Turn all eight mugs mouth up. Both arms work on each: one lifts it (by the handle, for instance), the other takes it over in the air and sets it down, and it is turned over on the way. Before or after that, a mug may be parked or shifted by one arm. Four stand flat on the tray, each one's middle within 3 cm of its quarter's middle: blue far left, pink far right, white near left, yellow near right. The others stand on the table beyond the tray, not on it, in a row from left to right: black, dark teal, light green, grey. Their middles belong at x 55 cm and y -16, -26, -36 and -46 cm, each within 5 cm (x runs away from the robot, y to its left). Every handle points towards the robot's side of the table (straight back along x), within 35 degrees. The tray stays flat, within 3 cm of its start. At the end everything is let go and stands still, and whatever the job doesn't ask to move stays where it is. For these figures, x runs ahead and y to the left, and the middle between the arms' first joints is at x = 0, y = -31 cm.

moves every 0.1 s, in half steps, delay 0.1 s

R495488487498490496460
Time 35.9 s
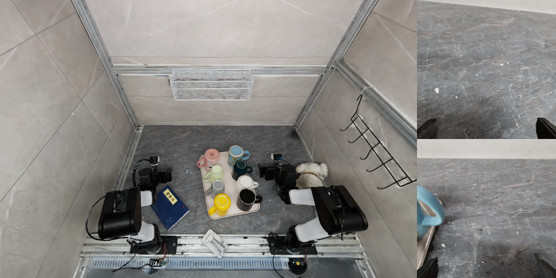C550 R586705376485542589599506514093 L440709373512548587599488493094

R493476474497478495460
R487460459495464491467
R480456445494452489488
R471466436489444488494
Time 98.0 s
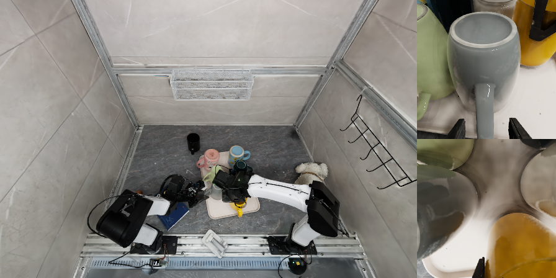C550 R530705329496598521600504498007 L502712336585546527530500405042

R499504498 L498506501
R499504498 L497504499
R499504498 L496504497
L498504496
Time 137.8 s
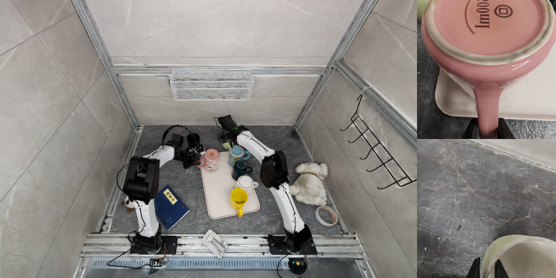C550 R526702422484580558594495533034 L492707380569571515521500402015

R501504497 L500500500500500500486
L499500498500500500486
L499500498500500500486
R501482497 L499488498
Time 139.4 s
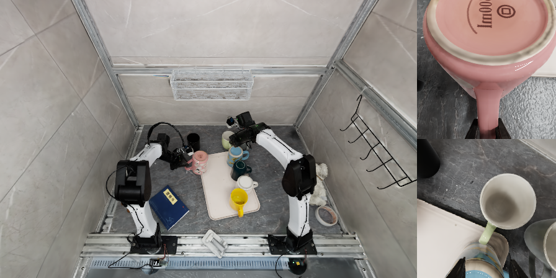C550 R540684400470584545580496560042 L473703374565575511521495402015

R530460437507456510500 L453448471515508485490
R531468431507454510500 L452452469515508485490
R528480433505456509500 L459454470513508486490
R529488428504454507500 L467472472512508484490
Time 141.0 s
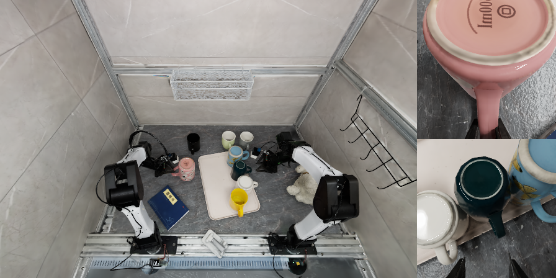C550 R569695361444582512521500598042 L457705366568572510516499401015

R508516443501470511500 L506478503505500493490
R505512450501474511500 L503484505
R506516447497476511500 L500488504
R505514450496480509500 L498492505
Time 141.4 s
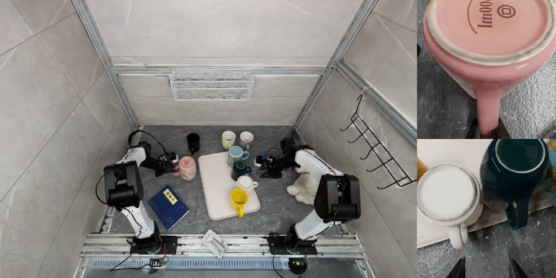C550 R572699356443582506509498600042 L459703366571570511516500401015

R501512454494484510500 L497496504
R500512457494486510500
R499510460492488511500
R498508462492490511500
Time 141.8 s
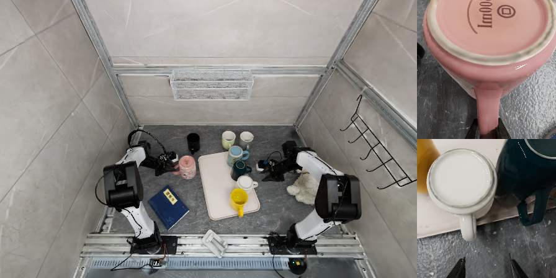C550 R574701353443582504502497600042 L458702366571569512516501401015

R497510461491490509500
R497512461490492510500
R495508464490494510500
R493504470490496510500
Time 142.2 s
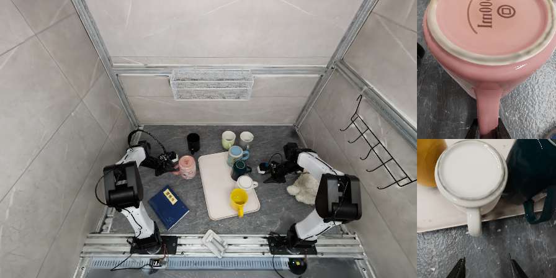C550 R575702351442582502498496600042 L458702366571569512516501401015

R489502472487498509500
R489502472487498509500
R489502472487500509500
R488502473487500509500
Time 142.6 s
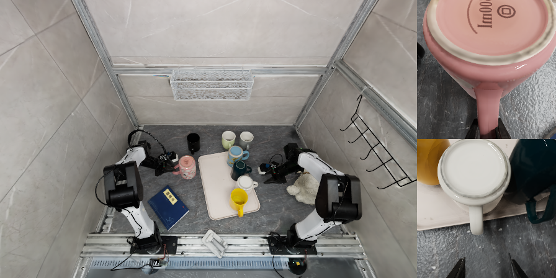C550 R575702351442581501497496600042 L458702366571569512516501401015

R490502476489500508500
R493500483492500506500
R495500491496500505500
hold
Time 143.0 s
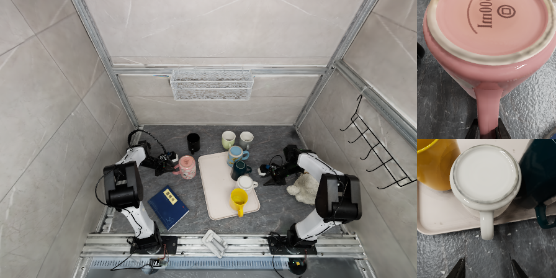C550 R574702348439579498497501600042 L458702366571569512516501401015

hold
hold
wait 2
R489516501 L498516501
R479528502 L498526501
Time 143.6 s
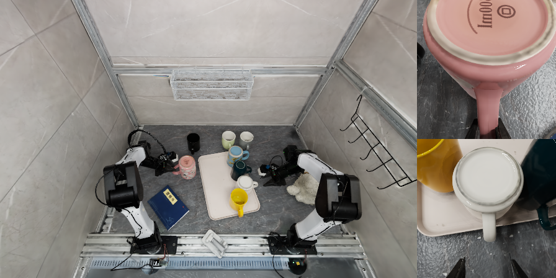C550 R574702347439579497497502600042 L458702366571569512516501401015

R472536503502498499500 L496534502
R474528511 L497538499
R477522517506500499500 L499540494
R483518518507502501500 L500540491493500499490
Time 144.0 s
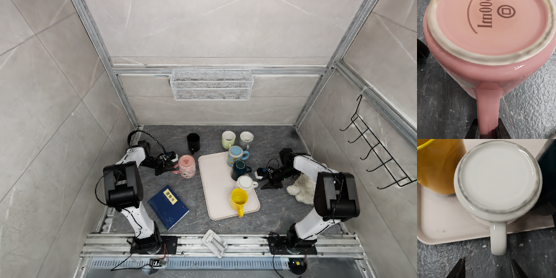C550 R570707346439579494496504600042 L458703368570570515516504401015

R483516516507502501500 L502540490491500500490
R482516514506502499500 L502538490490500498490
R482514514506502499500 L502540490490500498490
R482514514 L501542488490500498490
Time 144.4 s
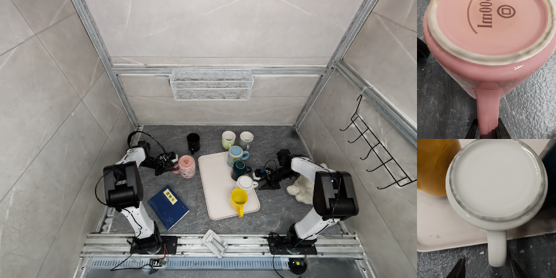C550 R568710346439579495496503600042 L458703368570570515516505401015

R485512515 L501540488490500498490
R489508513 L502538487490500498490
R491504514 L503536489490500498490
R495500512 L503536489490500498490
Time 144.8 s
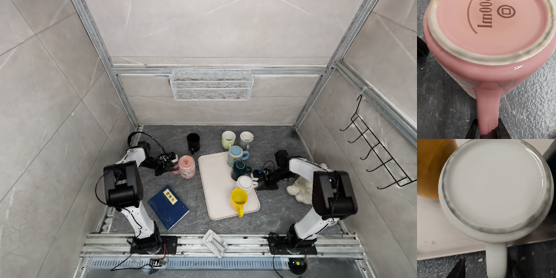C550 R567712346439579496496503600042 L457704368570570515516505401015

R495500512 L502536487490500498490
R494500510 L503530489490500498490
R496500509 L502518495
R496500509 L500504500
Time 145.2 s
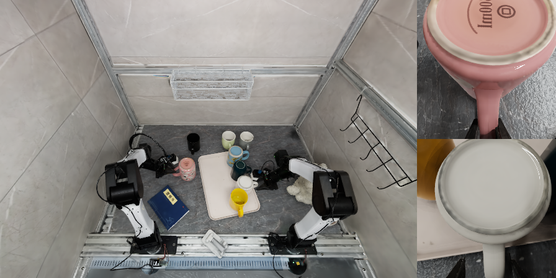C550 R567712347439579496496502600042 L458708367571569512516500401015

R498500505
hold
hold
hold
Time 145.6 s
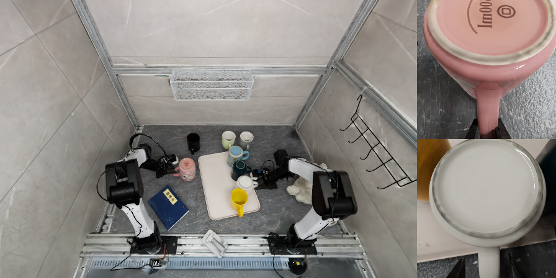C550 R566712348439579498497501600042 L458709367571569512516501401015

hold
hold
R500500500500500500460 L499500498500500500528
R500500500500500500460 L500500500500500500528
R500500500500500500480 L499500498501500502522
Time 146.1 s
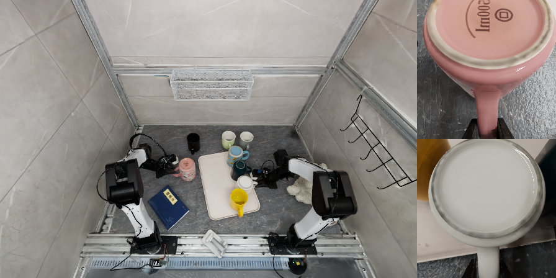C550 R566712348439579498497501600015 L458708367572568512516501401041

R500500500500500500487 L496504497
R500500500500500500487 L496504497
R500500500500500500487 L496504497
R508486494500502500490 L482492496
R514472488500504500490 L469478494498498505500
R526446477498514501490 L456456481497488506500
R537420467499522503490 L449438473497478506500
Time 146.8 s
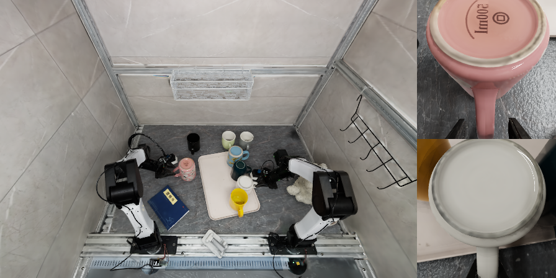C550 R568711347440580498498501600015 L455706366572568513519499402042

R539400463501528506490 L474446459494472506492
R537396462500532509490 L501470450490470503492
R530402459495534512490 L522496443484468500495
R523400467493538517490 L531504447485462497500
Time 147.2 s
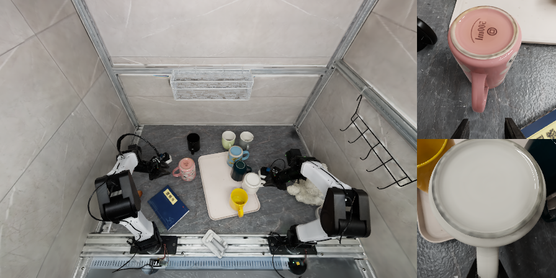C550 R575698342441580509514499599015 L453698359569569523533499405034

R516394480494544523490 L538502453490456494500
R503412494498532522490 L524500473494464497500
R490408512502534529490 L524494481495462491500
R483408523502536533490 L527494483495458487500
